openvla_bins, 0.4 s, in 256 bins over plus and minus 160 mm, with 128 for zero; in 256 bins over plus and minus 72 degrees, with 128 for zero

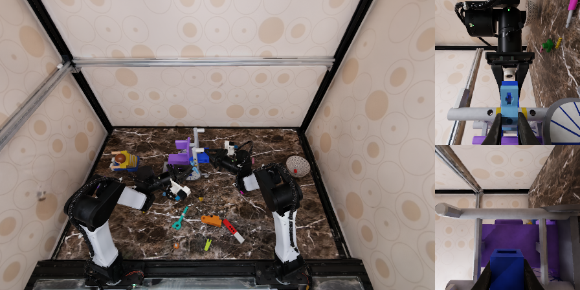R -46 37 923, -86 -39 31, -1 64 77, 30. L -118 102 867, 89 -35 31, -1 64 76, 17. Camera 888, 1 -64 -77

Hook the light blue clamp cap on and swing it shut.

128 129 129 127 128 128 64 128 128 128 128 128 128 32
